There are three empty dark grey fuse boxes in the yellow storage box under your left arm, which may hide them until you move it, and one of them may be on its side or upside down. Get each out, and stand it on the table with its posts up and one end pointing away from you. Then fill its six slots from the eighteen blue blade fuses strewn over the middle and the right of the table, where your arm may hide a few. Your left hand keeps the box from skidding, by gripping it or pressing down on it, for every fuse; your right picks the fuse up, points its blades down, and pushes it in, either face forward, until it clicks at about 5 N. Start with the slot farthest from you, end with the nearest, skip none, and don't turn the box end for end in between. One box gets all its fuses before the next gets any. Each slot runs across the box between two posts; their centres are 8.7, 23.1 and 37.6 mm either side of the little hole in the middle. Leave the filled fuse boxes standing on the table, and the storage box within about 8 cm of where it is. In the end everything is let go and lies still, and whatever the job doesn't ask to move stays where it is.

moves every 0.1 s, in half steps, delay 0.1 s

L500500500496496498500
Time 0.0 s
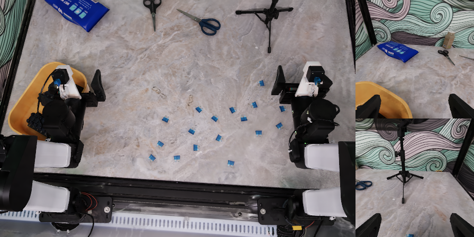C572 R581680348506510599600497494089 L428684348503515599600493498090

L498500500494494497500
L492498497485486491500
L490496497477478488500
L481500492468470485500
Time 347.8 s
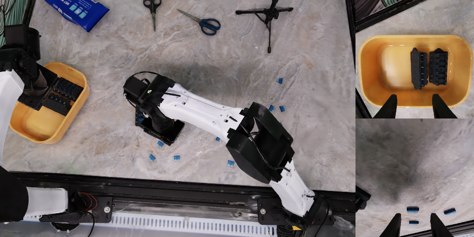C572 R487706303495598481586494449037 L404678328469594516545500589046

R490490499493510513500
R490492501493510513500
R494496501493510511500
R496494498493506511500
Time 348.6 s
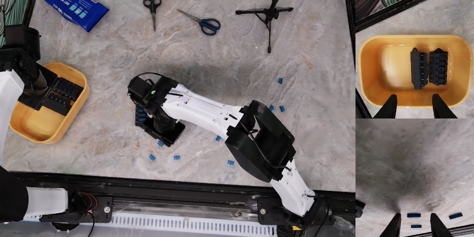C572 R486709303490597477583495444037 L404678328469594516545500589046

R498484500499502506500
R496484500499502506500
R498484500
R498490500
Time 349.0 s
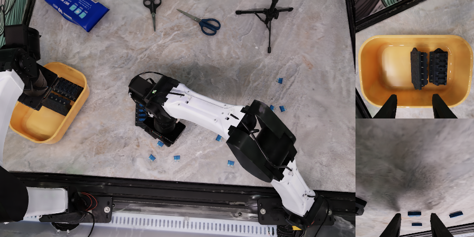C572 R486708303488597477583496444037 L404678328469594516545500589046

R500496500
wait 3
R500504500
R500506500
R500510500
R500514500
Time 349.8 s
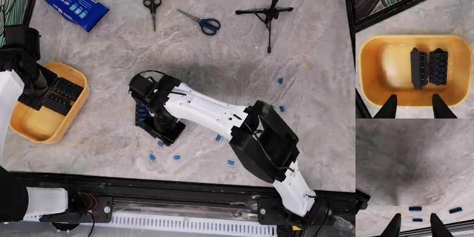C572 R486707303487596477582498443037 L404678328469594516545500589046

R500516500
R500518500
R498516500
R498516500
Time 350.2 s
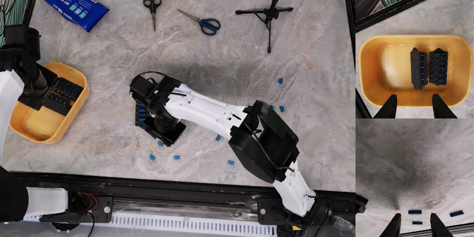C572 R486708303487596477582498443037 L404678328469594516545500589046

R498514500
R500514500
R502512498
R502512498
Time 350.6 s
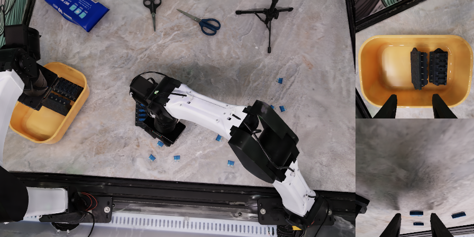C572 R485708303486596477582499443037 L404678328469594516545500589046

R502512498
R502512498
R502512498
R502512498
R502512498
R502512498
R502510498
R502508498
R502504500
hold
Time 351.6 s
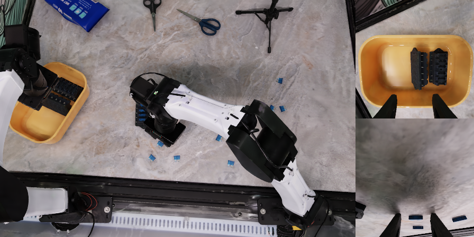C572 R486710303487596477582498443037 L404678328470594516545500589046

hold
R500500500500498500470 L503504506499500494500
R500500500500498500470 L505508514497500490500
R502494500504498498486 L512522539494502479505
